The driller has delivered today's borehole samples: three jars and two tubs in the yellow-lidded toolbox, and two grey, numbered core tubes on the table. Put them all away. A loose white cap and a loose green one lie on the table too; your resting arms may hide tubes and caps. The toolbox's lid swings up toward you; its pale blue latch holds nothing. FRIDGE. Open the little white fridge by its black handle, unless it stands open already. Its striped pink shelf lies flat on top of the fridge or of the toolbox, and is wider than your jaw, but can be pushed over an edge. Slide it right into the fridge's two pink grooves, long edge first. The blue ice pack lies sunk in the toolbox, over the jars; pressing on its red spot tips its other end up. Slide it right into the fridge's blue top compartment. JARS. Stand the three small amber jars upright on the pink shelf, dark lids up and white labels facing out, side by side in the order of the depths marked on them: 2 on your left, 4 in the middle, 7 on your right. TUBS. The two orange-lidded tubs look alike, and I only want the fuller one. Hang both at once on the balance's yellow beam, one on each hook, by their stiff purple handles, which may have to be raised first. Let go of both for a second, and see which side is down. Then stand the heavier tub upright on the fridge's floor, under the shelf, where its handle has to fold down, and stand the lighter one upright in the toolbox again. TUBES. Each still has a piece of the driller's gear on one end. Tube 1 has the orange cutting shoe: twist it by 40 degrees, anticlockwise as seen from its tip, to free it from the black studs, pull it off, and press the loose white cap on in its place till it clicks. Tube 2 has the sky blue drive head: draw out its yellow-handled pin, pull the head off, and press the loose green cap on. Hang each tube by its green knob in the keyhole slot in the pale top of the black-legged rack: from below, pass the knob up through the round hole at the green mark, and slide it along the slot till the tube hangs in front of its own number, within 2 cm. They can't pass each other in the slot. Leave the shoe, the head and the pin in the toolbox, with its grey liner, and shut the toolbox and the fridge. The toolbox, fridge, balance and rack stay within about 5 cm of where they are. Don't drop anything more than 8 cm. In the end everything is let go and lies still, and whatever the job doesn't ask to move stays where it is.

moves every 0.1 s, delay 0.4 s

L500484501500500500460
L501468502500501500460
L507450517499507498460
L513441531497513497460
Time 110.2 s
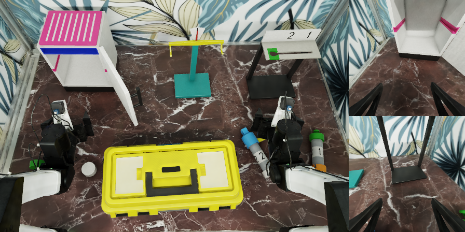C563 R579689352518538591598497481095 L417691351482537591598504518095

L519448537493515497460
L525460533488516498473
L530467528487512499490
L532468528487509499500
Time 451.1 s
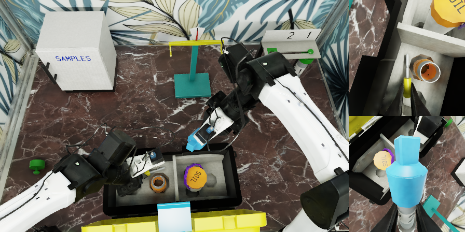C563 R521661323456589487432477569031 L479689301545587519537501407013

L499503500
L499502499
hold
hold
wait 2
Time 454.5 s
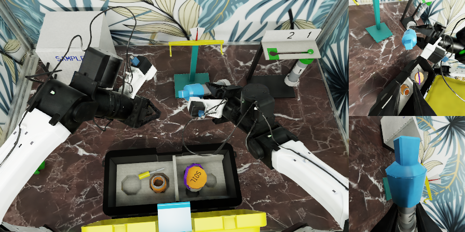C563 R521658355447533578520416550031 L490643329566572523570453447024

R507455512523521520490 L505482517485490488500
R507457509522518518490 L504484514488491490500
R508464500520520519490 L503484514488490490500
R512466494520521519490 L503486511487489490500
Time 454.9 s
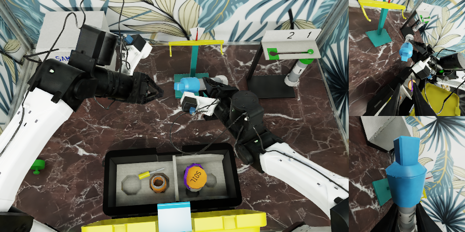C563 R519656359456521587532413537031 L492637338571566523569440459024

R512467492519520519490 L503486512488490491500
R514470490517518518490 L505492512490492493500
R517469490516517518490 L507497510492494494500
R516470489515515518490 L508501508494496496500
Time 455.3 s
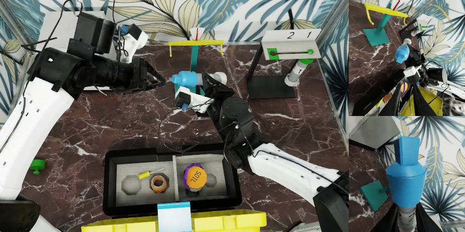C563 R518655361468509594541412523031 L493632342575562523566430474024

R514473489514513517490 L509501508496497496500
R513476488513512516490 L510499509498497496500
R513477488512512516490 L511498510499497496500
R513478487512511516490 L512497510500498496500
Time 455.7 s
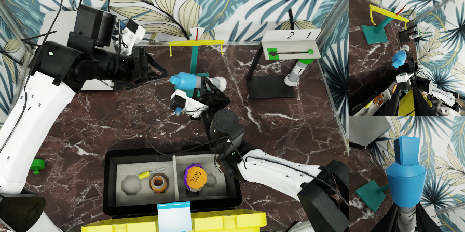C563 R518655359480501598548413511031 L494630345576560524564424487024

R513477490511509514490 L510496509501499496500
R513477492510507513490 L507496508502499497500
R512477494509505512490 L505495506503500498500
R510478494509504512490 L504495505504500498500
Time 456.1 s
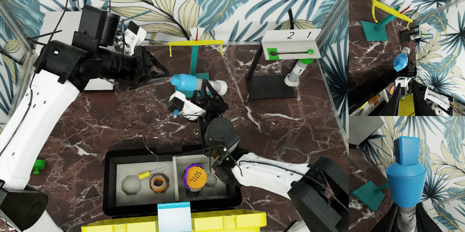C563 R518655357488496599552414503031 L496632346576560523563423494024

R508479493509503511490 L504495505504500498500
R508479493509503511490 L504496505503500498500
R507480494508502510490 L503498504
R505481496507501509490 L502499503
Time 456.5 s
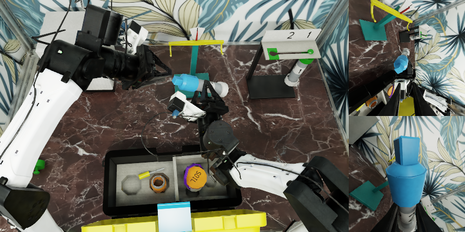C563 R519654356492494599554416499031 L497632347577560524562422496024

R503484497506501507490
R502486498505500505490
R501490498503500504490 L500502500
R500494499 L500503500
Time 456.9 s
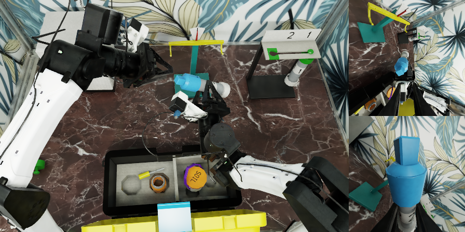C563 R521653355494491599557418496031 L497630348578558525561421494024

R500497499 L500503500
R500498500 L500503500
R500498500 L500502500
R500498500
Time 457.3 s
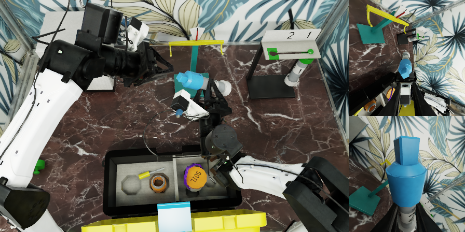C563 R521650354496486599561421492031 L498630348578557526561421493024

hold
hold
hold
hold
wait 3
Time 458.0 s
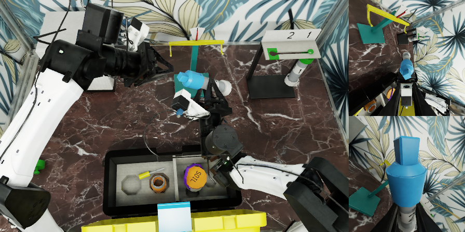C563 R522649354496486599562422491031 L498630349578558526561421493024

L499501499500500500538
L499501499500500500538
L500500499500500500520
L500498499
L500497499
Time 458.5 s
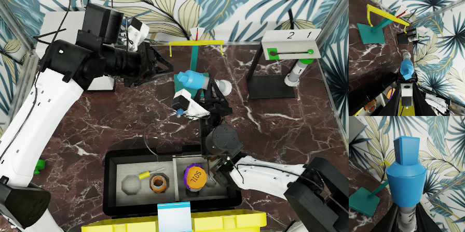C563 R522649354496486599562422491031 L498631349578558525561421493032

L500497499
L500497500
L500497500
L506502500500502500500
L512506500499503501500
L517511501498504501500
L520514503498504501500
L519516505498504501500
L519513506498504501500
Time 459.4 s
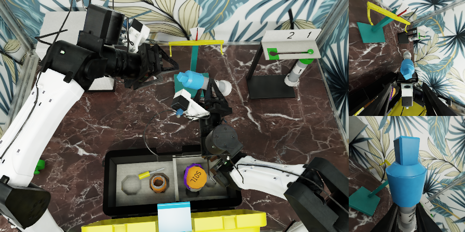C563 R521649354496486599561422492031 L498632348578558524561421494061

L518510507499503501500
L516508506
L512508504500502501500
L508505504
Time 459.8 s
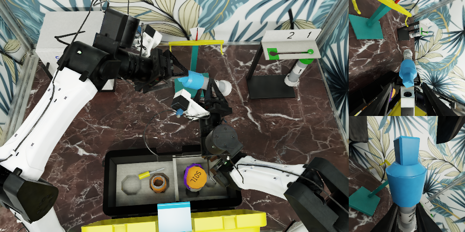C563 R521649354496486599561422492031 L504637348578560519562422494061

L507504506500501500500
L507504506
L508504506
L509505505500502500500
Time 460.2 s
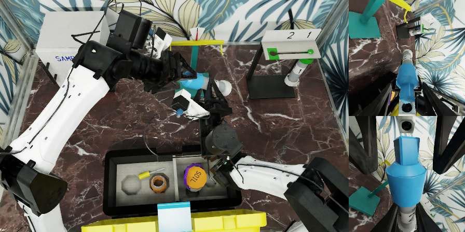C563 R521649354496486599561422492031 L509640348578561515563422493061

L509505506
L507504506
L504503503
L503501503
